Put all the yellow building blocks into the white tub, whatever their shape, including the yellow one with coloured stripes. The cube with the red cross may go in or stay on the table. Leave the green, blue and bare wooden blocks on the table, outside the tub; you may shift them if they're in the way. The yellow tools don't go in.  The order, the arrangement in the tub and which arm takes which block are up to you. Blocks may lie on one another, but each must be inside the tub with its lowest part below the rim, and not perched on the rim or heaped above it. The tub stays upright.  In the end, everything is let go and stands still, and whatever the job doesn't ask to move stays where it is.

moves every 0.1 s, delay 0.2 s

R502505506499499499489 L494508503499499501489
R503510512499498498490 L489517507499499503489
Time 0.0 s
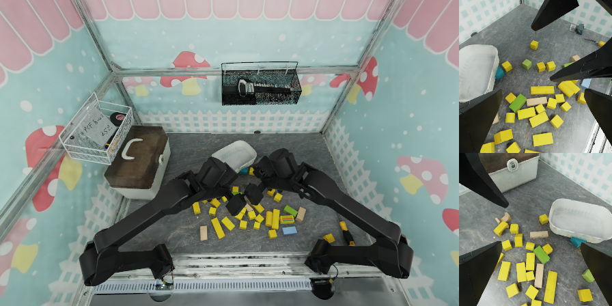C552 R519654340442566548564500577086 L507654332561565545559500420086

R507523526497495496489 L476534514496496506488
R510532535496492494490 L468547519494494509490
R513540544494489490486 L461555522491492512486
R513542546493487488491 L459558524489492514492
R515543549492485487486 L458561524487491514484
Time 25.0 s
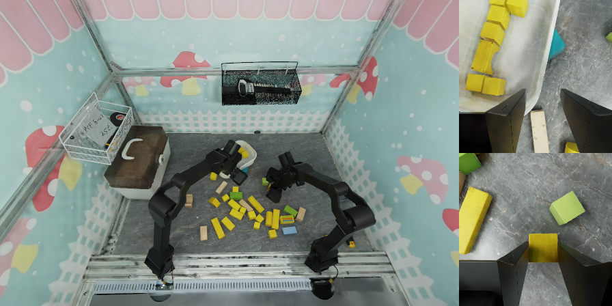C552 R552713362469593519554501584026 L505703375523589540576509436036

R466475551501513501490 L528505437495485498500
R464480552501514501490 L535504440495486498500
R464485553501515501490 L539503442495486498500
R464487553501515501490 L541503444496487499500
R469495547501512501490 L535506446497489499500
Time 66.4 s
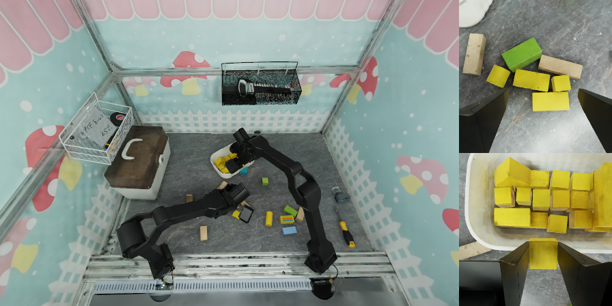C552 R512703391478593528581501559024 L508706335525587543587500450073

R498501503 L501503498
R500502500500500500504
hold
hold
R500500500500500500490
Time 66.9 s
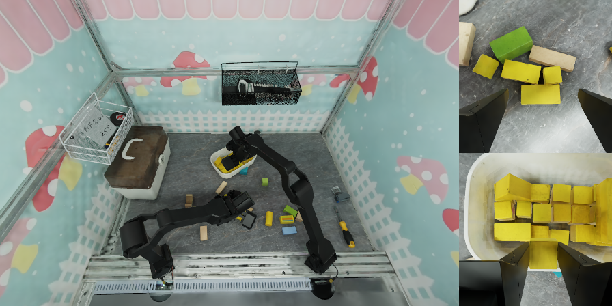C552 R509704394479593529581500558024 L510709332524586544587501451073

hold
hold
R501500500500501500504
R497500503
R496501507
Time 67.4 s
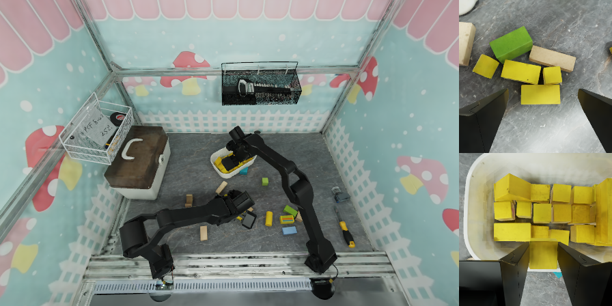C552 R509704394479593529581500558024 L510709332524586544587501451073

R494510512500500500490
R492520513
R495524509
R498523504500500501504
R500517501501500501514
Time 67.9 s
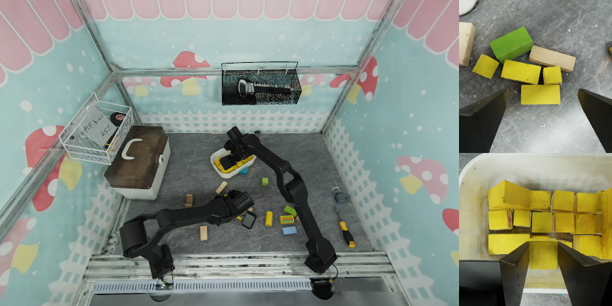C552 R506709398479593529581500558024 L510709332524586544587501451073

R500513500
R500505501500500500508
hold
R500492500
R501485499
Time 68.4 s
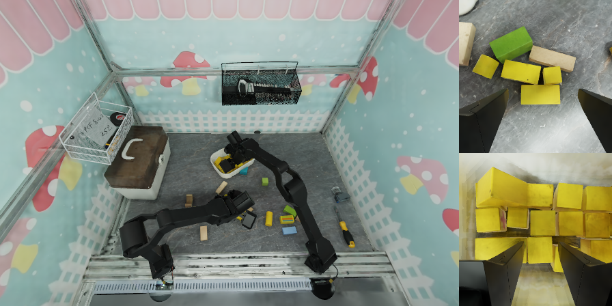C552 R506715399478593530581501558037 L510709332524586544587501451073

R509474489500497500500
R517467478500494500500
R528475462501488500500
R535486452500484499500
R540498446500479499500
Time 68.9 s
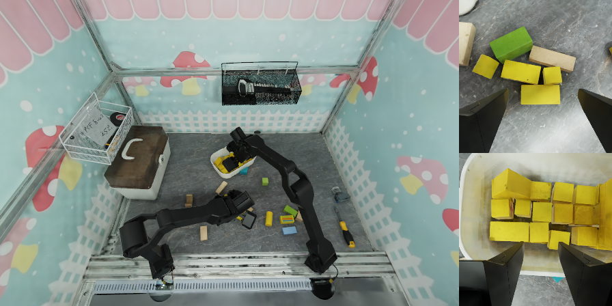C552 R511705393477593528578501563037 L510709332524586544587500451073

R542502444500477499500
R543504443500475500500 L500498500496500502500
R543505442500474500500 L499497500492500505500
R542505442500473500505 L500494500485501508500
R542505443500473499505 L499495499479501512500
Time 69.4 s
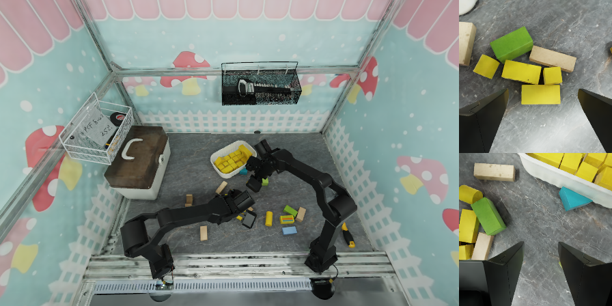C552 R532703365468593517549501587037 L510708332522588542587501452073

R543505442500475499500 L499501500484500509500
R543506442500477500500 L500507500491500505500
R540507446500481500500 L501507500497501502500
R537508450500484500500 L501502501
R525510466500491500500
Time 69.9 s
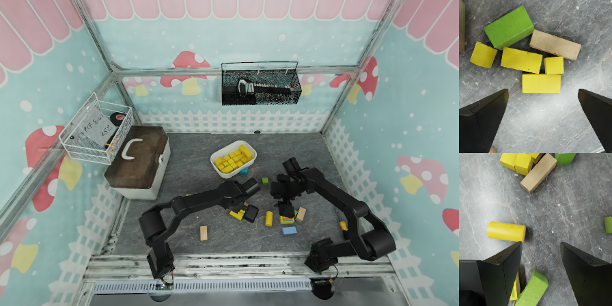C552 R554705336464593502507501600042 L509709332510598519587500451073

R515513480500496500500
R505508493
R502502498
hold
hold
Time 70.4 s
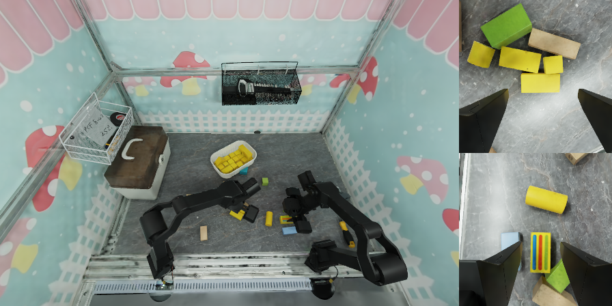C552 R563709324464593497495501600042 L510709332511598518587500451073

hold
hold
L500509500
L500519500500499500500
L501529500
L501533501500498500500
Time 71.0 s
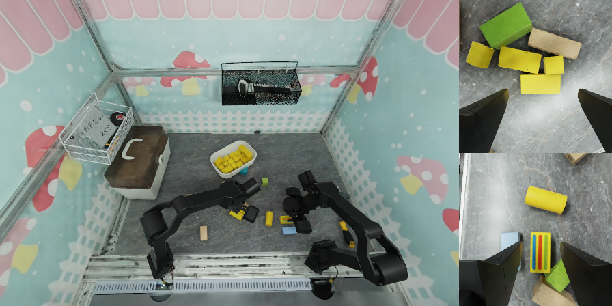C552 R563709324464593498495501600042 L510711332511598518587500451073

L501526500500499500491
L500518500500499500491
L500508500500500500482
L500504499500500500483
L500493500500500500490
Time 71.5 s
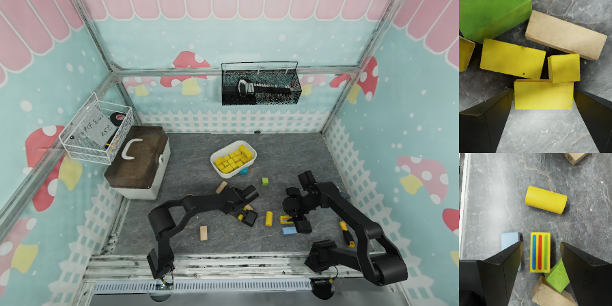C552 R563709324464593498495501600042 L510723332510598519588500452061

L499485500500500500492
L500468501500500499492
L499455501500500500492
L499461506501501500490
L497474510
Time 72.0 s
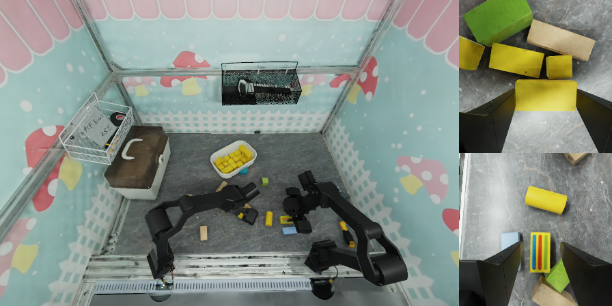C552 R563709324464593498495501600042 L510715332510598519588500452056

L498488508
L499496503
hold
hold
hold
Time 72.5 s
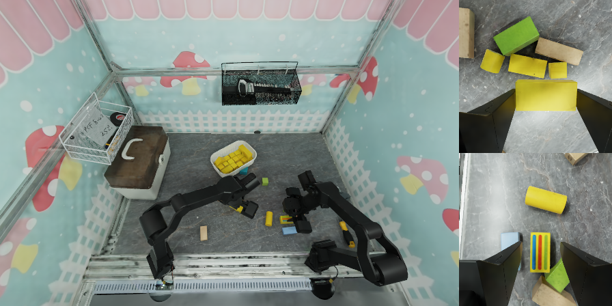C552 R563709324464593498495501600042 L509706335510598519587501451055

hold
R499508500 L498499508500502500490
R499516500 L495499517500503500490
R500523500 L490497537501507501490
R500525500 L486496550502510502490
R500521500500501500492 L483495562503514502490
R500515500500501500492 L482494565503516502490
R500507500500500500480 L482494566504517502490
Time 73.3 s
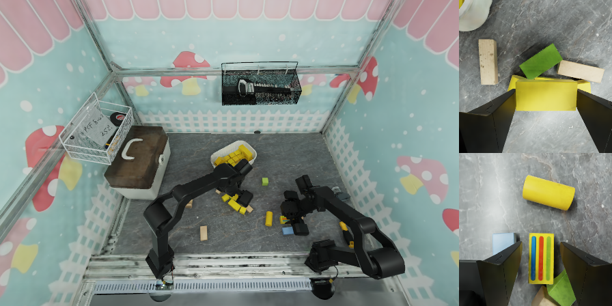C552 R563718324464593498495501600039 L504705351511598519581503442055

R500504500500500500483 L482495567504517502490
R501493500500500500490 L483498563503515502490
R501485500500500500492 L483501560502513502490
R498467506500501500492 L489509539501508501490
R495453510500502500492 L495517521501503500490
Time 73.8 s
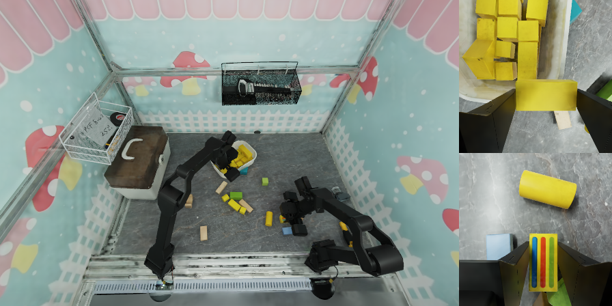C552 R563719324463593498496500600025 L494704384513597520562507422055

R484455532501509501490 L499517507500501500509
R474466549501514503490 L500513502
R468480562501519504490 L500506500500500500514
R468488564501521504490 L500503500501500500510
R467493566501523504490 L500491499500500500505
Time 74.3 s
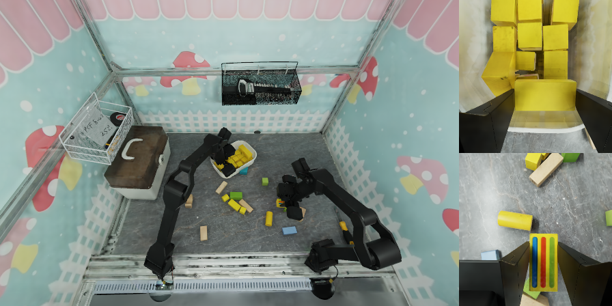C552 R555701339461592504510500599024 L492711391514597519558508419059

R467494566502524504490 L500482498
R467495565502524504490 L498478482501488498500
R468495566503525504490 L493482463500475497500
R468495566503524504490 L487490457501463496493
R468495565503523504490 L482496458501457495493
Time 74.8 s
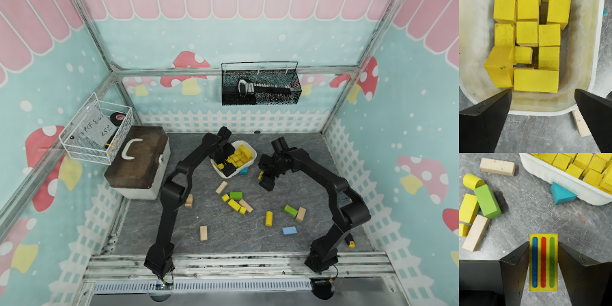C552 R538698372461589522548499587024 L492705386513597521566507425066

R470497561503521503490 L484502459501455495491
R472499558503518502490 L489503460502454496500
R479502542502512502490 L503504462503454497490
R487503527501507501490 L514504464503454497495
R495503512500503500490 L525504469503454497490
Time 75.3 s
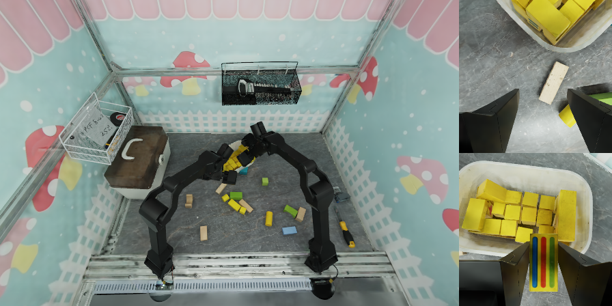C552 R522697402468586540576499565024 L486703365498595530600504491049

R499501505 L532503472503454498500
L535505472503458499500
L534506470503461500500
L523510475502475500500
L513512482501487500500
